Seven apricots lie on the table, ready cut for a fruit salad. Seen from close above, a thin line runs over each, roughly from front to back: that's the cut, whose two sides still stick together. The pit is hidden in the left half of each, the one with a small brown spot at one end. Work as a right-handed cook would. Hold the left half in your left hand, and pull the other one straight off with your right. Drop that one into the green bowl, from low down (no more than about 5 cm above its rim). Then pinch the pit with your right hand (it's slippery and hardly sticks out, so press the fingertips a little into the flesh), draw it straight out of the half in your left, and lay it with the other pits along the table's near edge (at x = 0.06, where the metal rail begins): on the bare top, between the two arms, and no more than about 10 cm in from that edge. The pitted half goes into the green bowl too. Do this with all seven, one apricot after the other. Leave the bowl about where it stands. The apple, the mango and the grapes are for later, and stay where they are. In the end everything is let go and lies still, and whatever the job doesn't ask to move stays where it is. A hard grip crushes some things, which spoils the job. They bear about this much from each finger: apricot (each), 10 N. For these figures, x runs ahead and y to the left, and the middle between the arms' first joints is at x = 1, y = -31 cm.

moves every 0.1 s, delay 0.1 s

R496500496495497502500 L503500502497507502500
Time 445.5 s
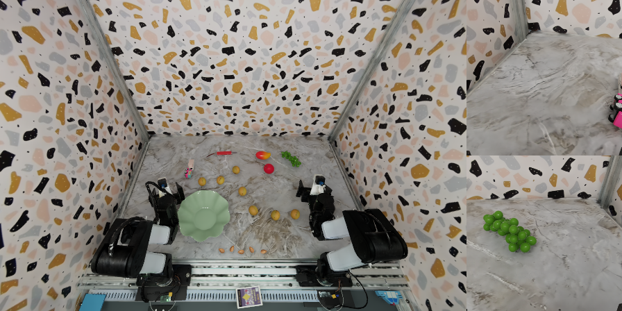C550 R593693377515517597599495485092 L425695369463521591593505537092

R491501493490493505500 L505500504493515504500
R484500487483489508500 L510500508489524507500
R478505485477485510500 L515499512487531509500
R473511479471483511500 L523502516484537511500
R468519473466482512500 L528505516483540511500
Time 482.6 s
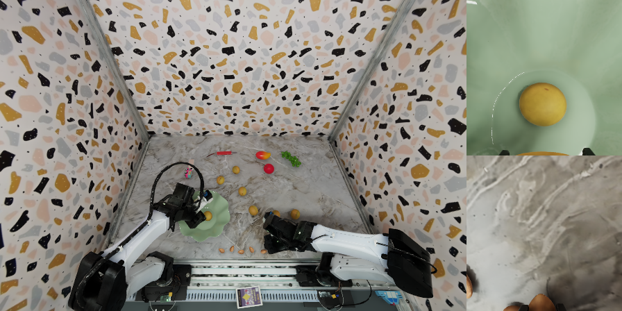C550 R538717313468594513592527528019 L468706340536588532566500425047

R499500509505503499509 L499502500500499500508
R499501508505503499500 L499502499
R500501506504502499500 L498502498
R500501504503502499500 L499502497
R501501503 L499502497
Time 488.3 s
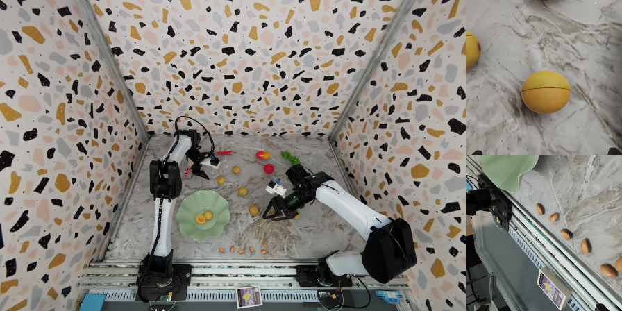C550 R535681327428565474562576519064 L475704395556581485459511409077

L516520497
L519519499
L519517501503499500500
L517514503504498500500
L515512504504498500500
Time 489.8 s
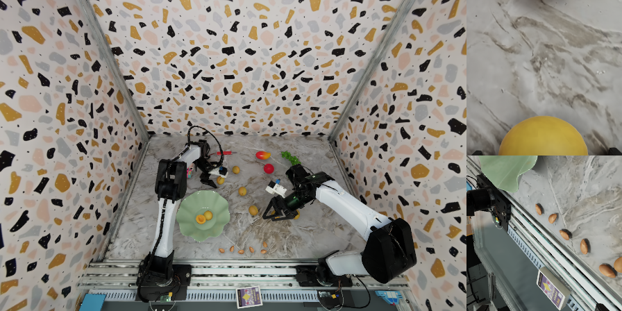C550 R535681327429565474562576520064 L484719392556582484459509409077

L501496502
L499496502
L498496501
L498497501
L498498500
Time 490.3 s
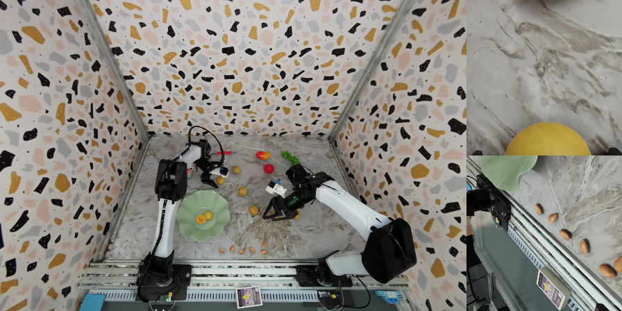C550 R535681327429565474562576520064 L485718393556582485459511409077

L498500500
L498501500
L498501500
L499501499
hold
L499501499499500500466
L499501499499500500466
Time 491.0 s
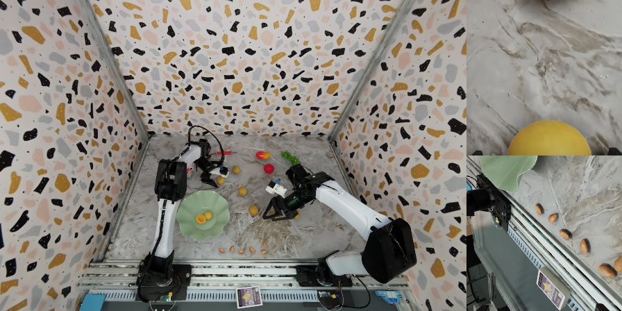C550 R535681327429565474562576520064 L485717393555582485459512409070

L500501499499500500481
hold
hold
hold
L501493497499499498500
L502486496500498497500
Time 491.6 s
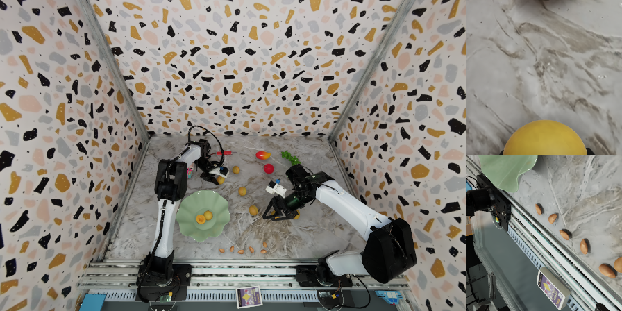C550 R535681327429565474562576520064 L485717392555582485459511409045

L505473491500495495500
L509459488500493492500
L514448484502491489500
L518445482502490486500
L523451471501487483500
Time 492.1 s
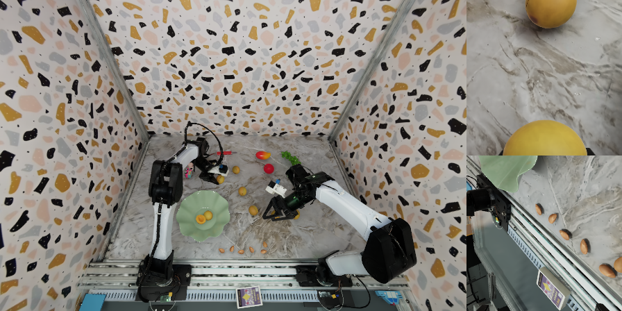C550 R535681327429565474562576520064 L485707387559580488466511407045

L528457465501486481500
L534465458501484480500
L537467461503484479500
L538470463505483478500
L538471466505482477500
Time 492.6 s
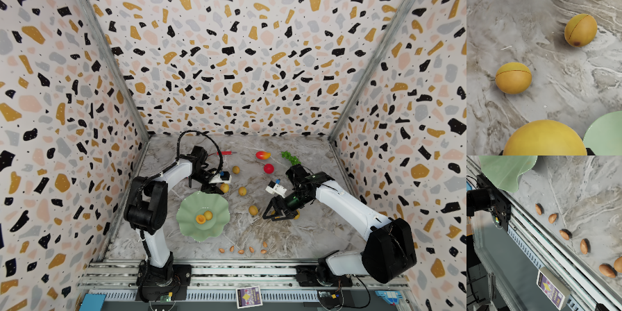C550 R535681327429565474562576519064 L492695365572570497486511402045

L538472467505482476500
L538471468506481476500
L537471469506481476500
L536470470506480476500
L534471474506478477500
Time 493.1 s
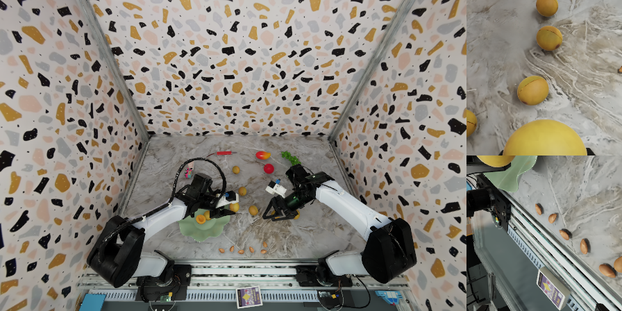C550 R535682327429565474562576519064 L504692340583554511506512401045

L532472476506477477500
R494496503499500503500 L526476484506477478500
R489492505498500506500 L521479492506478479500
R480494504497500508500 L515485504506479481500
R472497503497500508500 L511489509506482482500
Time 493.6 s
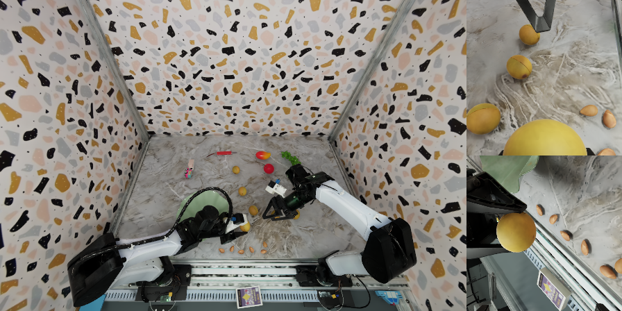C550 R534681328428564474561577519064 L514693322587542525523510403045

R471502501497500507500 L508491512506485484500
R473506499497500505500 L507489511506489485500
R482505501497502504500 L507480511507492486500
R488502503498502504500 L506475511507494487500
R492499504498501503500 L505476509506496489500
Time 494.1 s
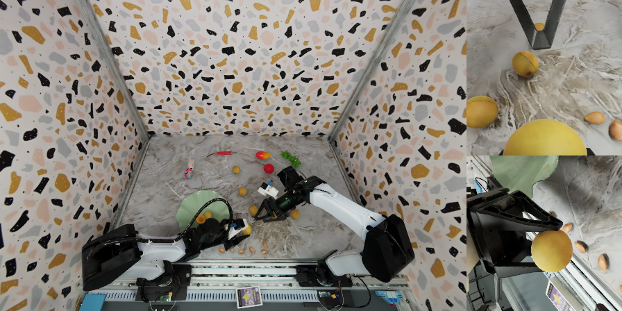C550 R527683327425561473558579519064 L516698322586536535535509407045

R494497503498500503500 L504480507505497491500
R495497501498500503500 L504483506505497492500
R495497501498500503500 L504483506505497492500
R496497501 L503485504504498493500
R497498501 L503488503503499494500
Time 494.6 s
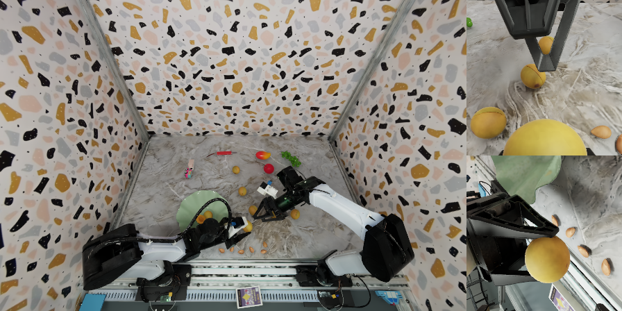C550 R526683328424559473557581518064 L516695324587531539538510408045

R498499501 L502491502502500496500
R499498500 L502494501502500497500
R499498500 L501497500
hold
hold
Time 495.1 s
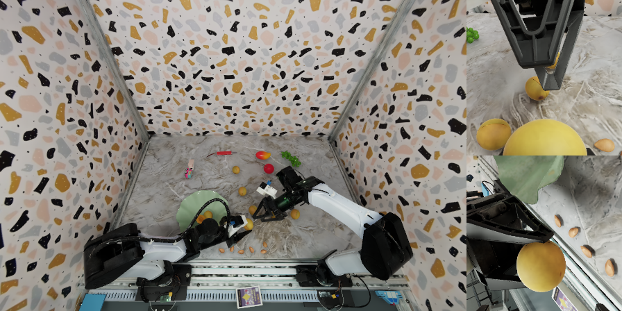C550 R525683327423558472556581516064 L517692324588526540539510408045

hold
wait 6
R497502499
R494505498
R490509497
R489513496
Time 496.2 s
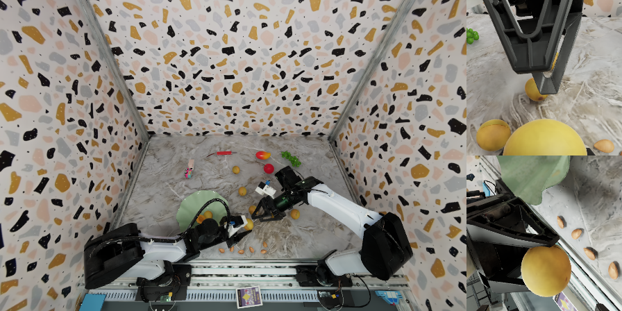C550 R524683327423558472555582518064 L517692324588526540539510408045

R490517495
R490519496499502498500
R491518498500502497500
R492517500500503497500
R495516501500503497500
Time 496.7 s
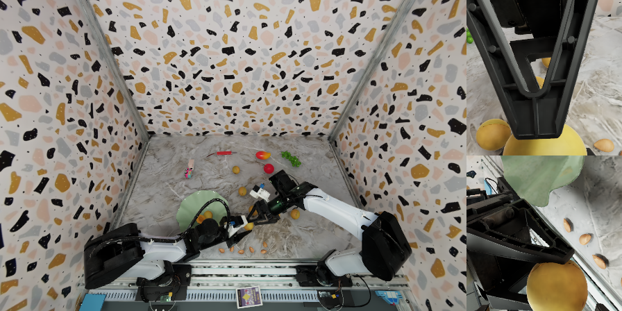C550 R518685325423556471553583519064 L517692324588526540539510408045

R497517501500503497500
R500516502499503496500
R501515501499502496500
R502513501500502497500
R502513501500501497500
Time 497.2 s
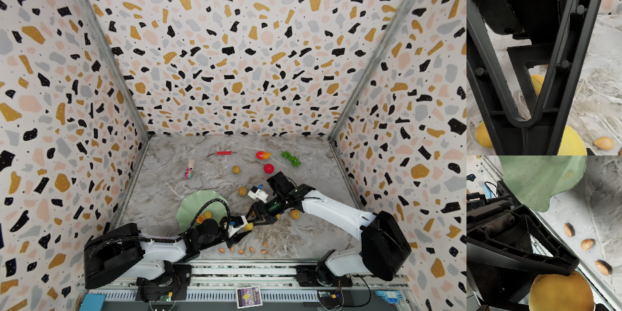C550 R517686325422557472554582518064 L517693324588527540539510408045

R502513501500501497500
R503512501500501497500
R503511500499501497500
R503508500
R501504500
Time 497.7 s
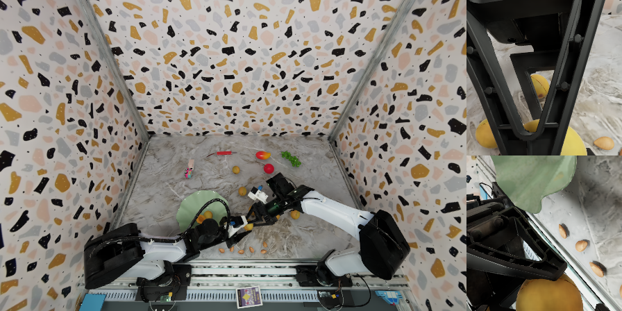C550 R517689325423558472555582517064 L517693324588527540539510408045

hold
hold
hold
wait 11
R500500500500500500473
R500500500500500500473
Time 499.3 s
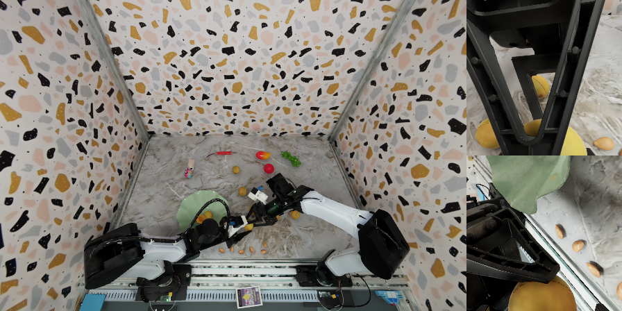C550 R517689325424558473556581517058 L517693324588527540539510408045

R500500500500500500486
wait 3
R507494502
R514489505
R522482507
R529477511 L499501502
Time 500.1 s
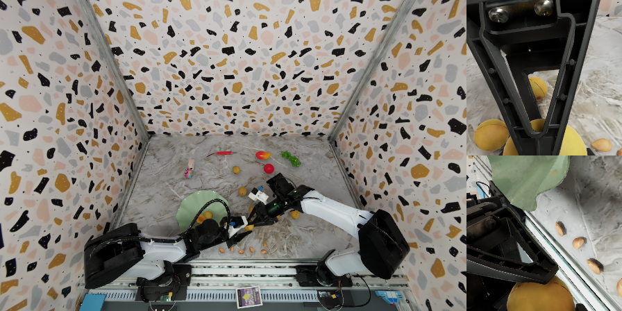C550 R518688325424558471555582516040 L518692324588525540538511408045

R533476517 L497506500
R532476521503500499500 L496508500498500503500
R522478516502498499500 L496509499498500503500
R517484511501497500500 L496507500498500503500
R510490502499497500500 L497505500
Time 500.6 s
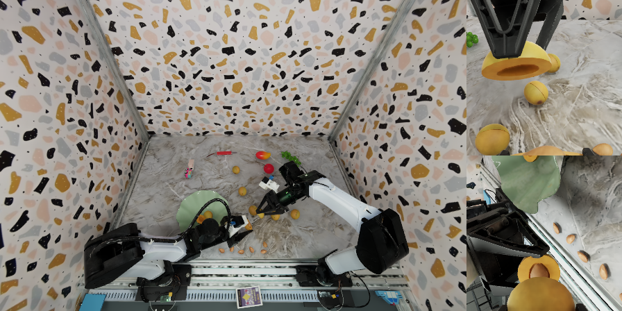C550 R528681333423559474556581516040 L518691324588525540538511408045

R507492499 L498502500
R503493499
R502492501 L500498499
R501492503 L500498499
R501492503
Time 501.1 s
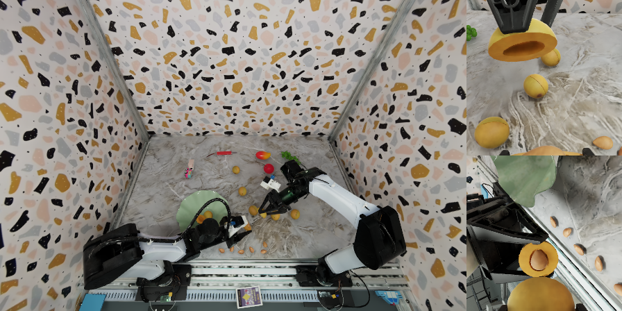C550 R530680333424559472557581517040 L517693324588528540538510408045

R501493503
R500496501
R500497500
hold
hold
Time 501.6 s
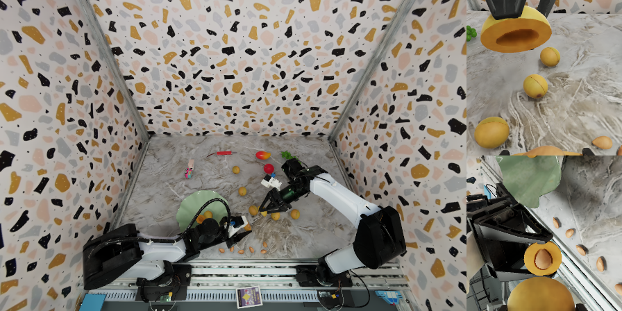C550 R530679333424558472556581517040 L517693324588528539538510408045

hold
hold
R493500509501500498500
R486500518502500497500
R472504528502500494500
R463509533503500491500
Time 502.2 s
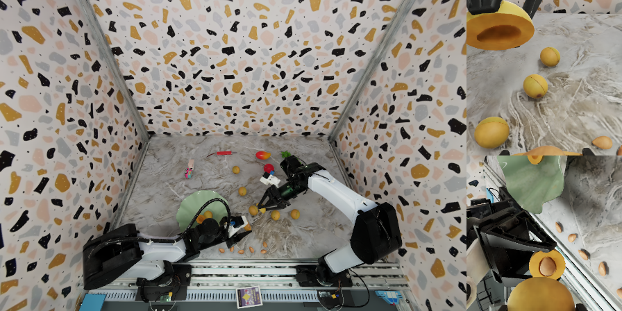C550 R528677337424558472556581517040 L517693324588528539538510408045

R447520528505500486500
R438528523507502483500
R432536514508503482500
R431539512509505481500
R432542513509507482500
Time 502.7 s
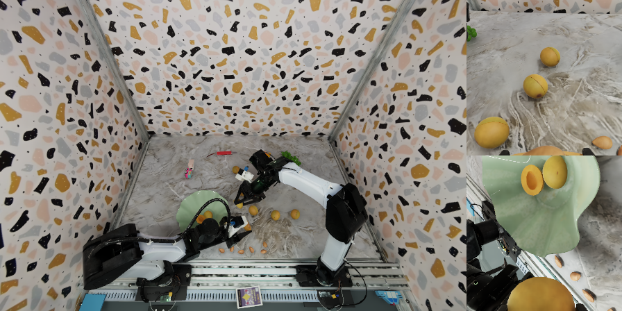C550 R504685343435570470566572524040 L517693324588528539538510408045

R433543513510508482500
R444542513510508485500
R456540512509507487500
R473533512507507490500
R482527511507506493500
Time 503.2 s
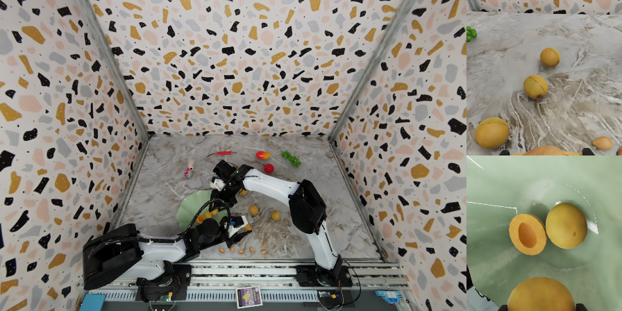C550 R480701344449582474577557528040 L517692324588527539538510408045

R491516510506505495512
R494509508506504497512
R495504508505504499507
R497504506505503499500
R497504505504503499500
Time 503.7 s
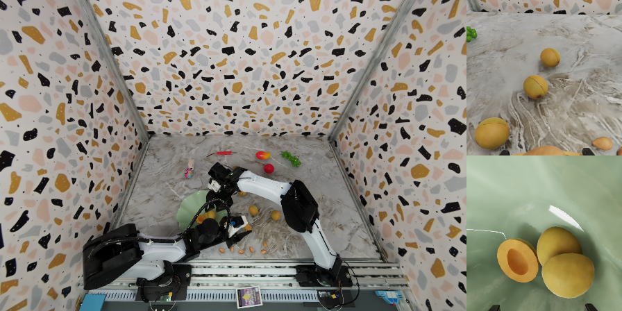C550 R478705346451584478580553526051 L517692324588527539538510408045

R498505504504502498500
R499504503503502498500
R499504501
R500503500
R500503500
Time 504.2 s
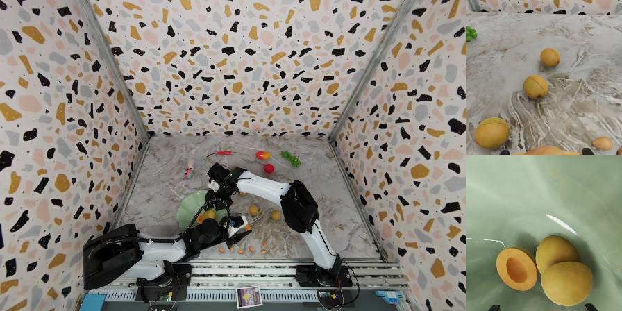C550 R477706347452586482581552526051 L517692324588527539538510408045

R501503499
R501502499
R501502499
R501502499
R501502498
R501502498
R501502499
R501501499
R501501499
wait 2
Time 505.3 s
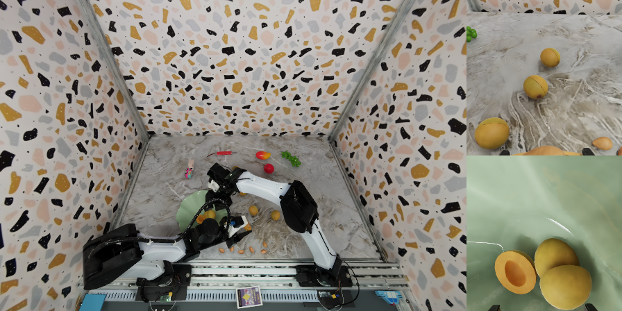C550 R477706347452586482582551526051 L517692324588527539538510408045

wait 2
R505491499499500502500
R509481500499500503500
R519464501498499506500
R525443503499499510500
R544434503500500514500
R557436501500500516500
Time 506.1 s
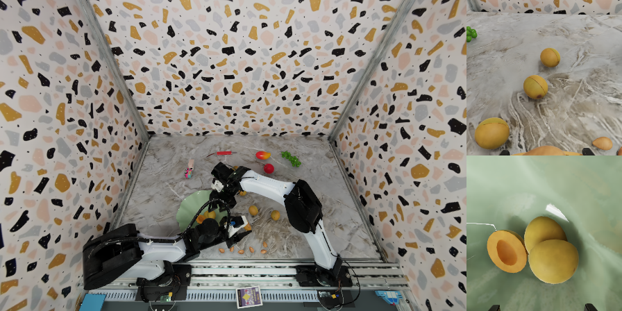C550 R483702346451585478581553524051 L517692324588527539538510408045

R567452493498499516500
R568464490498498517500
R564471480498497519492
R559471473498496522492
R543469464499496525481
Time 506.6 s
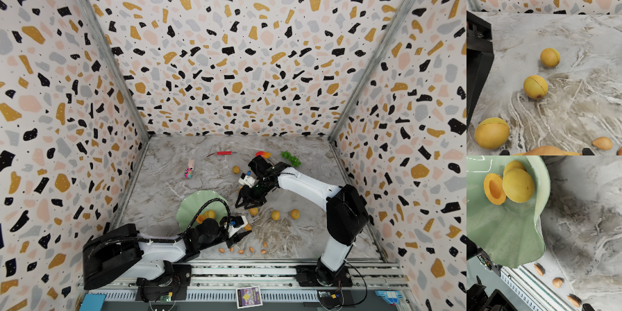C550 R512691342439575475574566516046 L517692324588527539538510408045

R530470458499496527485
R513479461500496522492
R501486469502496517500
R491493484504497512500
R487498492504499509500
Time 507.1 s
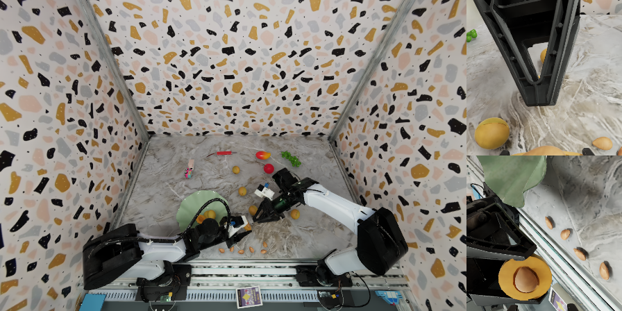C550 R524688327426560471559579513030 L517692324588527539538510408045

R485498496504499507500
R485498499503500507500
R488494502504500506500
R492492503503500506500
R495491503503500505500
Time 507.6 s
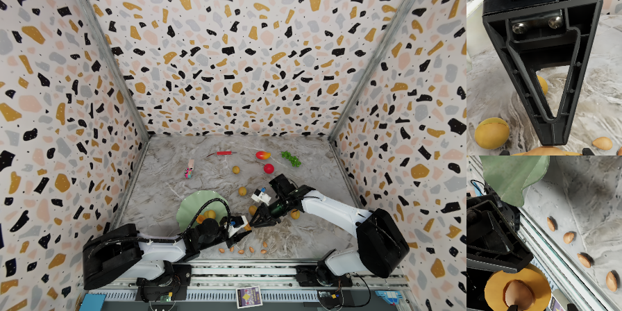C550 R520691324424558471557581514030 L517692324588527539538510408045

R496491501502500504500
R497492500502500504500
R497492500502500504500
R498492500502500503500
R498492500502499503500
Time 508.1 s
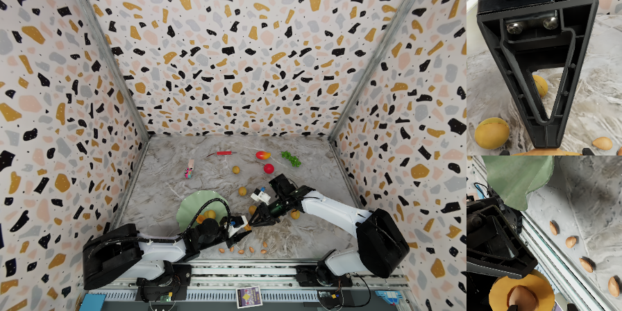C550 R520691325423557472555582515030 L517692324588527539538510408045

R498494500
R499496500
R499497500
R499498501
R499498501
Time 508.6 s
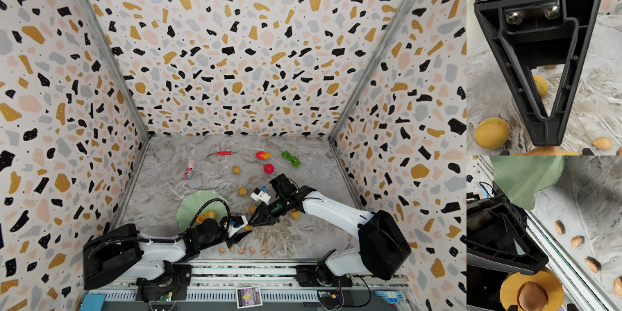C550 R519690325422556472554583516030 L517692324588527539538510408045

hold
hold
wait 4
R497501499
R494502498
R491505497
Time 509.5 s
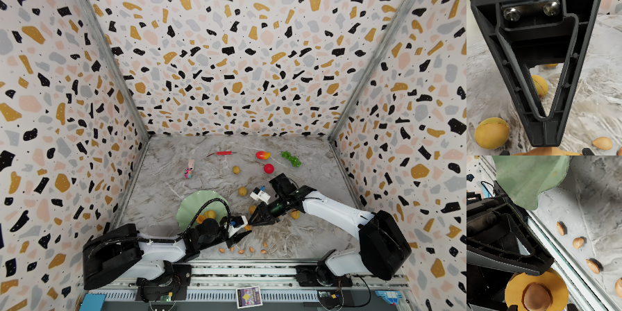C550 R519689325422556472553583517030 L517692324588527539538510408045

R491507498
R492510499498503498500 L502492502502500497500
R494513500498503498500 L504484503503500494500
R495512499498502498500 L507476503505500491500
R495511499 L509467504506500489500
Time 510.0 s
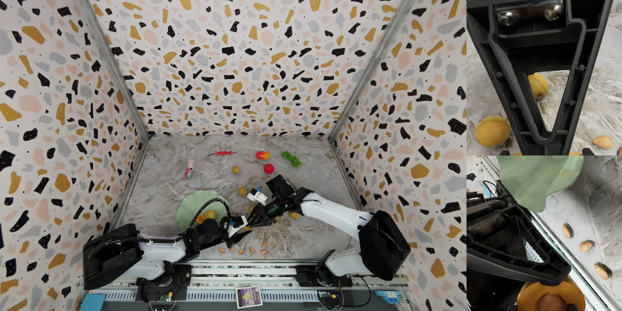C550 R516689324422555472552583517030 L517693324587528540539510408045

R496511499499501499485 L509467504506500489500
R497511499499501499485 L509467504506500489500
R496509497499500500490 L509468503506501489500
R495506497 L509468503506501489500
R495506496 L509468503506501489500
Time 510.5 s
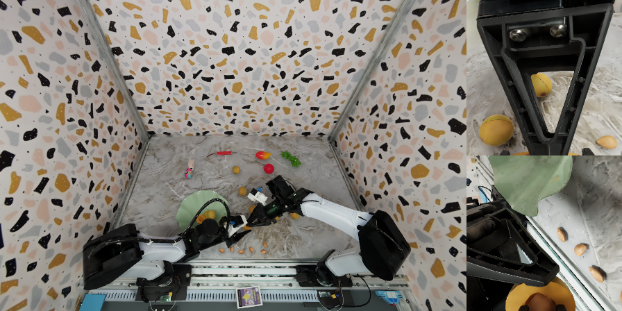C550 R516690324422557474555582516017 L516693325587527541540511409045

R495506496 L509468503506501489500
R495506496 L509468503506502489500
R495506496 L510468502506502489500
R495506496 L510468502506502489500
R495506496 L510468501506502489500
R495506496 L510468502506502489500
R495506496 L510468502506502489500
R495506496 L510468502505502489500
R495506496 L510468502506502489500
R497505496 L506484500503502494500
R499504497 L502499497500502499500
R504500499 L503499497
R510495501 L503498498
R516490503 L502498498
R521486504 L502499499
R526489502 L501502499
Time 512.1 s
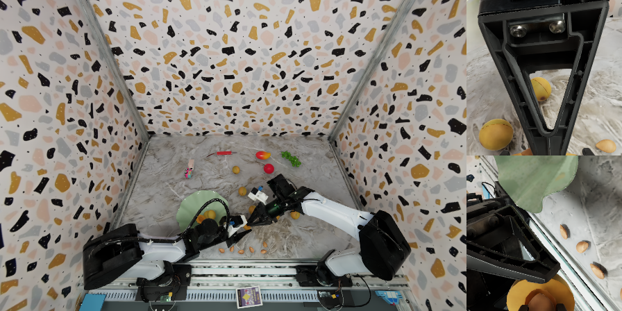C550 R518688325422556473553583518017 L517692325587526541540511409045

R528493497 L501502499
R525500492497499499500 L501502499
R521503491497499499500
R514504492497499499500
R509504493496500499500
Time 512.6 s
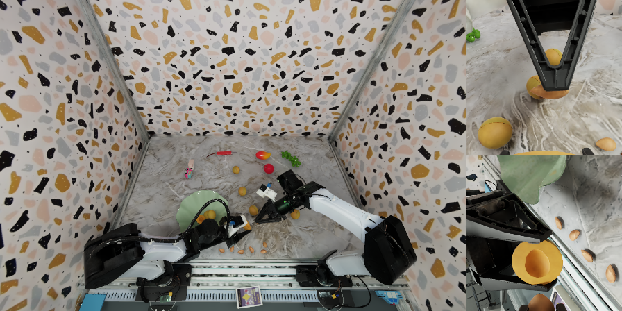C550 R525685326421556473552583519017 L517693324587527541539511409045

R507505494496500498500
R506505495496501498500
R505505496496501499500
R505504497497501499500
R504504497497501499500
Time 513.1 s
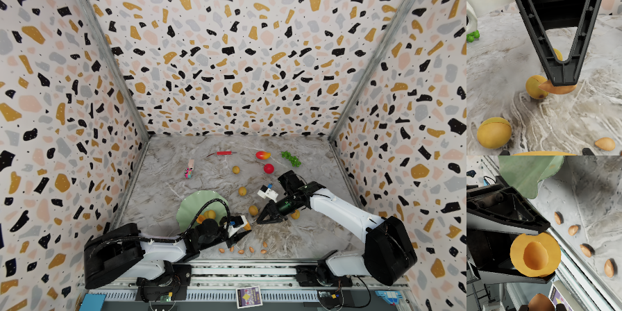C550 R526685325422556472552583519017 L517693324587527541539511409045

R503504497
R502503497
R501501499
hold
hold
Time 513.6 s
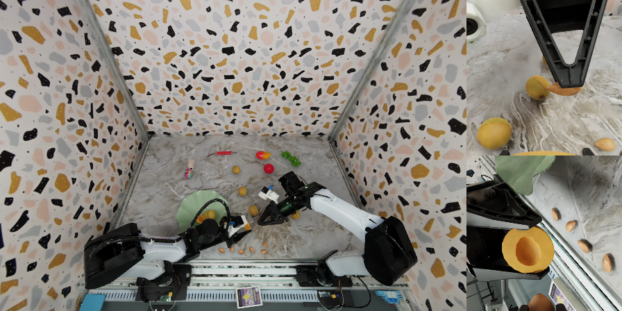C550 R527686324422556471553583516017 L517692324588526541539511409045

hold
R509507496505502493500 L493496502498499503500
R517514491510505487500 L485493505495497505500
R526526487516508478500 L472489508491494510500
R530536488520511471500 L462490513488492515500
R531543490522512467500 L453504513482490522500
R532546496524515465500 L446522511477489528500
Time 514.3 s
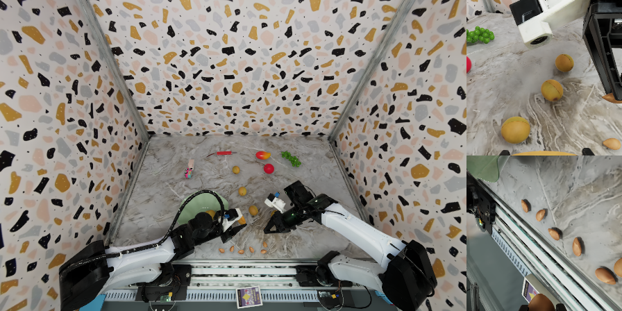C550 R534692317432571484567570526017 L510683328584530545544509411045

R533547502525517465500 L442536507473489531500
R533546505526519467500 L440539504472489531500
R527541511522517475500 L440536501473490530500
R520535517517515485500 L442532499474491528500
R511527521513513493500 L446534498476492526500
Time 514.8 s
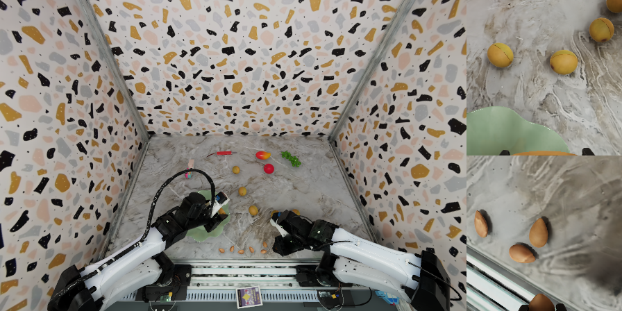C550 R545710308463593506588533533017 L490688337561564547559503419045

R504522520510510497500 L449536496477493524500
R498512517509507499500 L461537493482495518500
R496504515508505500500 L472535492487497513500
R496499513507504501514 L482528492492499509500
R497499511506503500514 L485525493494499507500
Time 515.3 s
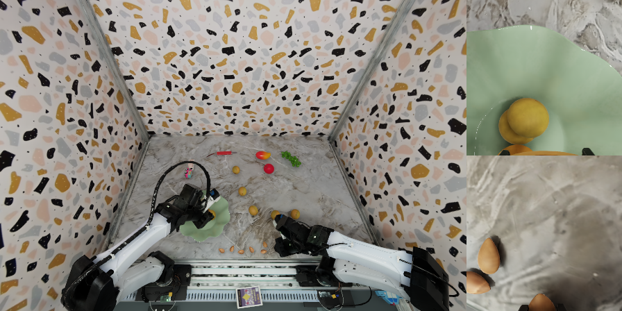C550 R548717311468594513592527528019 L477699338541584535566500425045

R499500510505503499509 L488517495496498505513
R499500509505503499500 L491509498498498503513
R500500508504502499500 L492506498499498503508
R500500505503502499500 L492506498498498503500
R500500503 L492506497498499503500
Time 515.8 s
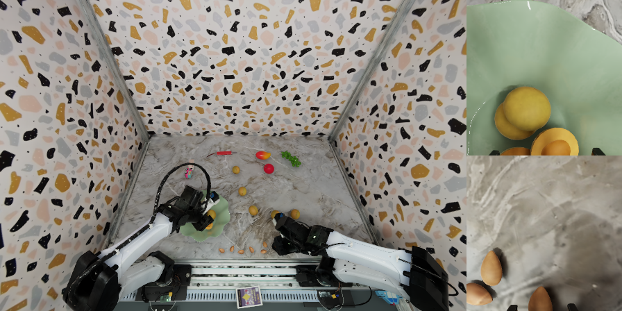C550 R547717313468593518592527527030 L475703338539586533566500425057

L492507496498499503500
L493506496498499503500
L494505495498499502500
L496502497
L498501497
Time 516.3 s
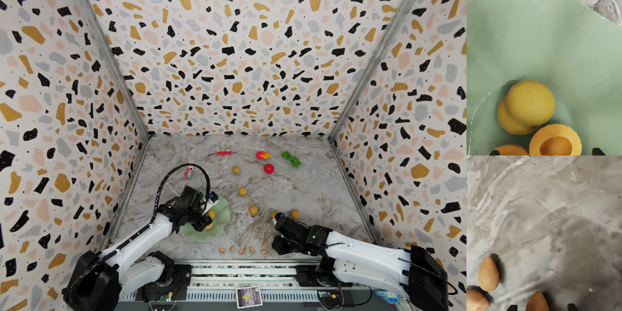C550 R547717314469593519593525526030 L474704337536587533567500425057

hold
hold
hold
hold
hold
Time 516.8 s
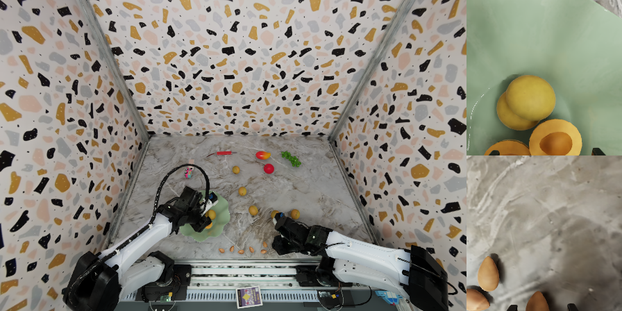C550 R547717314469593519593525527030 L473705337536588532567500426057

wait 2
R499488500498499502500 L503492508500503499500
R498476501497498504500 L505484515501506498500
R493452506493496509500 L509478531502509496500
R490436509489494514500 L514473543504512493500
R486433513483489519518 L518479558504516491506
